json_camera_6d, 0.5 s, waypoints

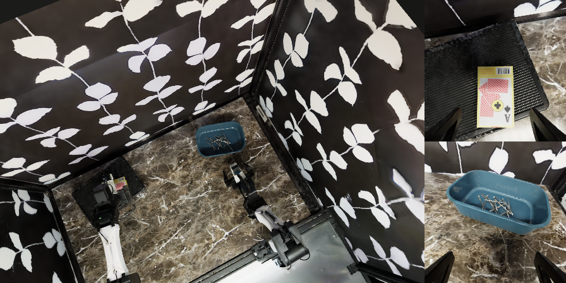R 102 128 1342, -39 -68 62, 88 -48 3, 94. L -430 224 1259, -16 -24 96, 96 -28 9, 86. Camera 1415, 1 -25 -97
{"right": {"position": [0.102, 0.128, 1.342], "rotation": [-0.279, -0.553, -0.785, 0.877, -0.479, 0.026], "gripper": 0.094}, "left": {"position": [-0.430, 0.224, 1.259], "rotation": [-0.249, -0.929, -0.273, 0.955, -0.282, 0.090], "gripper": 0.086}}

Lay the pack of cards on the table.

{"right": {"position": [0.102, 0.128, 1.342], "rotation": [-0.279, -0.553, -0.785, 0.877, -0.479, 0.026], "gripper": 0.094}, "left": {"position": [-0.432, 0.226, 1.315], "rotation": [-0.254, -0.932, -0.259, 0.955, -0.284, 0.084], "gripper": 0.086}}
